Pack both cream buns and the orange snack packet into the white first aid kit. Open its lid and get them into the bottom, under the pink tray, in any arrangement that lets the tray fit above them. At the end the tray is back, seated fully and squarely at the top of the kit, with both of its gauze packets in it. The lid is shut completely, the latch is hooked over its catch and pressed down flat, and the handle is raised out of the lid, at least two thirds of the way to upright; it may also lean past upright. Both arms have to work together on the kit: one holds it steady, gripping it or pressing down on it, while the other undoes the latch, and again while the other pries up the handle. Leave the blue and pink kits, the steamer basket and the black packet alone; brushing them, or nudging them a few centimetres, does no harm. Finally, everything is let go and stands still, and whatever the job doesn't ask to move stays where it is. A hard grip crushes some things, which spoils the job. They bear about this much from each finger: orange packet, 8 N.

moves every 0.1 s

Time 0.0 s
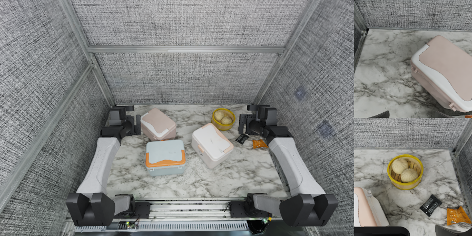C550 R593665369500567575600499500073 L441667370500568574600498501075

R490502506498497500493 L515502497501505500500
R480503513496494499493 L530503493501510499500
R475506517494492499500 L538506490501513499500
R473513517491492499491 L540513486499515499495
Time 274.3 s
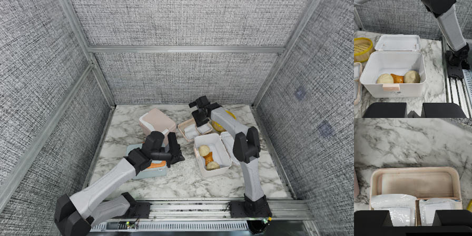C550 R536701400477588541588501548017 L511669328589543516518499402000

R503529504496498498500
R502527503496498498500
R502522503497498498500
R502517503
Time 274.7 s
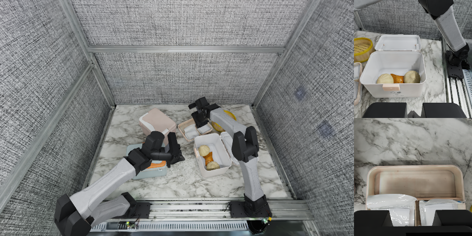C550 R536704401477589540587501549017 L511669328589543516518499402000

R502516503
R502516503
R502517502
R502515501
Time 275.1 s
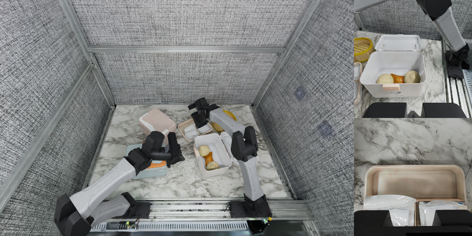C550 R537706401478590538587501549017 L511669328589543516518499402000

R502509501
R501502501
hold
hold
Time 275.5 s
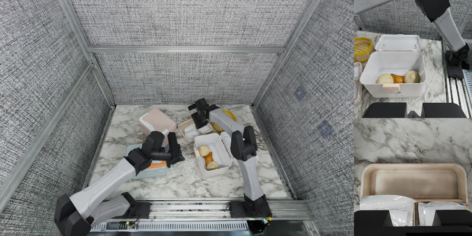C550 R537708401478590538587501550017 L511669328589543516518499402000

hold
R501509500
R501516500
R503520497
R506525490496501498500
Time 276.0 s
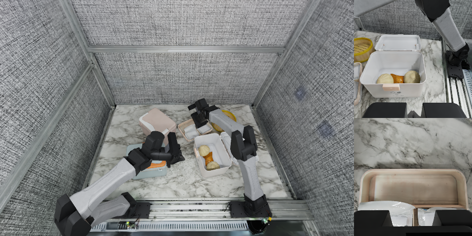C550 R536709404476588541587500550017 L511669328589543516518499402000

R505525491496501498500
R505523491496501498500
R505518491496501498500
R505517491496501498500
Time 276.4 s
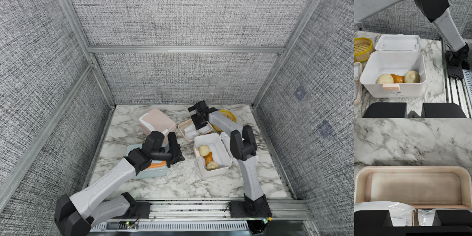C550 R536713403476588541587500550017 L511669328589543516518499402000

R504518492497501499500
R504520492496501499500
R505521490495501498500
R505518490496501498500
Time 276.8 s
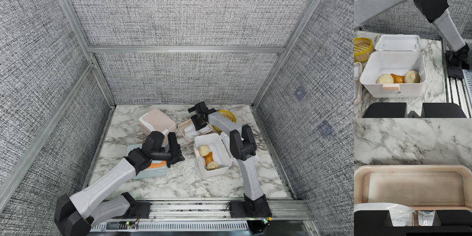C550 R536715404476588541587501550017 L511669328589543516518499402000

R505514491496501498500
R504512491496501498500
R504510491497501499500
R504509492497501499500
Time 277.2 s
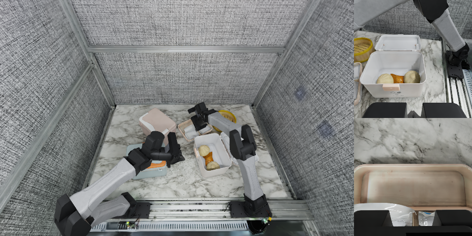C550 R536717403476588540587501550017 L511669328589543516518499402000

R504509491497501499500
R503505493
R502503495
R501500498
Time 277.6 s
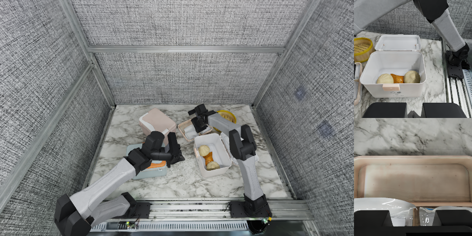C550 R537719401477590538587501550017 L511669328589543516518499402000

R500497500
R500497500
R500497500
R500497500
R500497500
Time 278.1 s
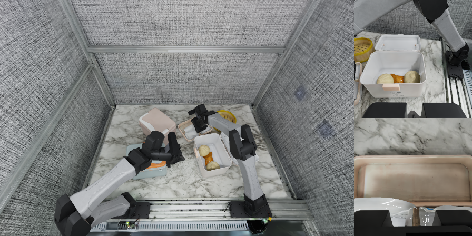C550 R537719401477590538587501549017 L511669328589543516518499402000

R500497500
R500497500
R500497500
R500497500
R500497501
R500497501
R500497501
R500497501
R500498501
R500498501
R500498501
R500498501500500500483
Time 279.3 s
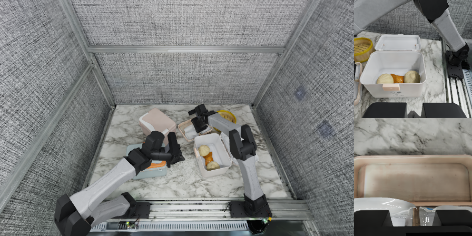C550 R537719401477590538587501549010 L511669328589543516518499402000

R500498501500500500483
R500498501
R499498502
R500498502
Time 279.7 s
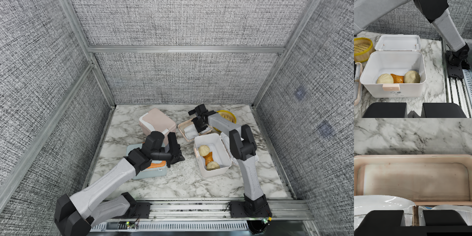C550 R538719401478590538587501549001 L511669328589543516518499402000

R499498502
R499490503
R498483504
R498472505
R497462508504500501500
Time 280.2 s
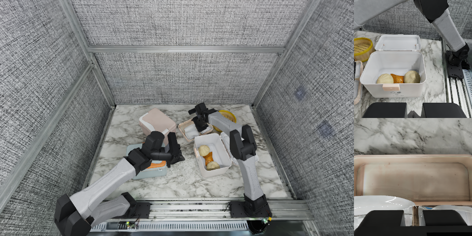C550 R538716399479592534587502549001 L511669328589543516518499402000

R497469508504500501500
R496477509505500502500
R496484508505500502500
R497488506504500502500
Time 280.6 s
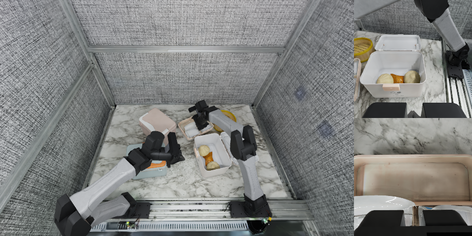C550 R538712400479591535587502549001 L511669328589543516518499402000

R497488506504500502500
R497489506504500501500
R498489505503500501500
R498491505503500501500
R498494503
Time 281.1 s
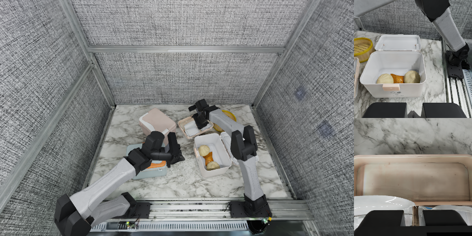C550 R538709401478590537587501549001 L511669328589543516518499402000

R499497502
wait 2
R500502500
R499502500
R500502500
R500502500
R500503499
R500503499
R500503499
R500503499
R500503499
R500503499
R500502499
R500502499
R500502499
R498480503501496503500
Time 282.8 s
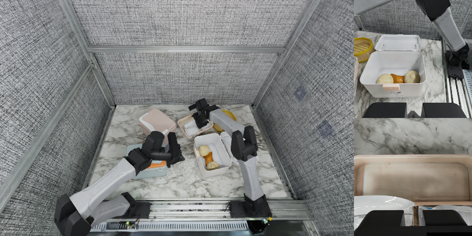C550 R537708401477590538587501549001 L511669328589543516518499402000

R496457506503492506500
R500437508507486508500
R504429507510482510500
R512433496509478508500
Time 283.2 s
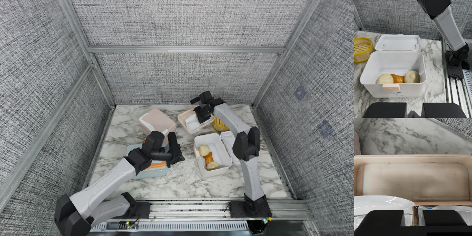C550 R539693403468587538582504558001 L511669328589543516518499402000

R515434489510475508500
R516442481510472506500
R516450475509471504500
R515462468508470502500
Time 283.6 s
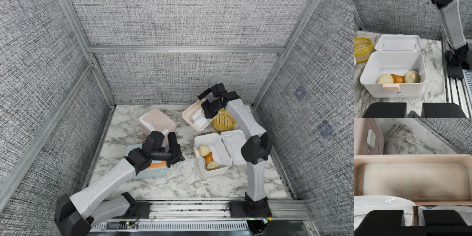C550 R545675397456582536566503575001 L511669328589543516518499402000

R514473464506470501500
R509487473504477501500
R508495471502478500500
R509500464501476499500
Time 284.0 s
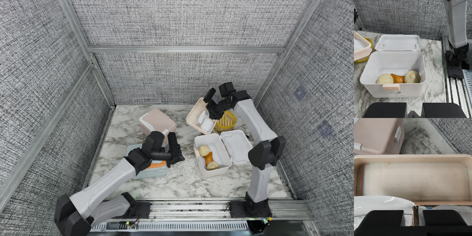C550 R550669388449581529548499588001 L511669328589543516518499402000

R507501469500481499500
R507498468502480500500
R507500463502478500500
R507502467501482499500
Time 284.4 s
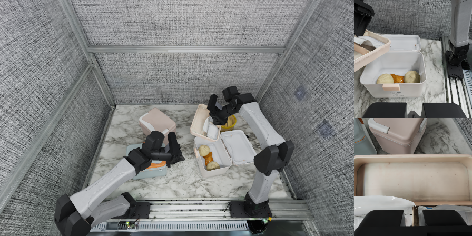C550 R553668378446582519531498595001 L511669328589543516518499402000

R506504467502480500500
R506508463502477500500
R505509469500482500500
R504510470502480500500
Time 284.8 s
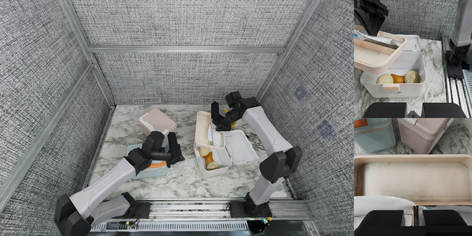C550 R555669368445583511513496599001 L511669328589543516518499402000

R505513469502479500500
R504513472501482500500
R503514476502482500500
R502516479502483500500
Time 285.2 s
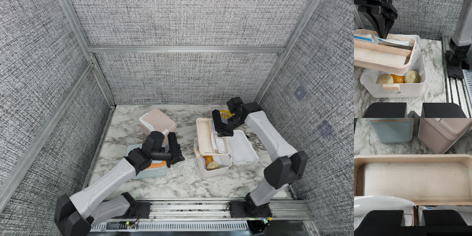C550 R557672360445584504496493600001 L511669328589543516518499402000

R503518479501483500500
R501514483501487501500
R500513487501490501500
R499513490500493501500
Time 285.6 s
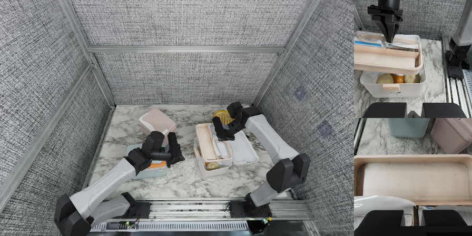C550 R558676357446584500485491598001 L511669328589543516518499402000

R498513492499494501500
R498514492499495501500
R498514492499496501500
R499513492498496501500
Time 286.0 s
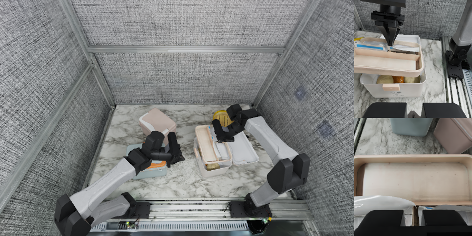C550 R558679356446584499482490598001 L511669328589543516518499402000

R499512491498496501500
R499510492498496501500
R498508492498497501500
R498505493498498502500
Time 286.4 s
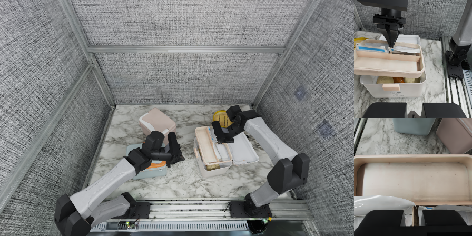C550 R558681356447585498481490598001 L511669328589543516518499402000

R498505493498498502500
R498505493498498502500
R498505493498498502500
R498503495
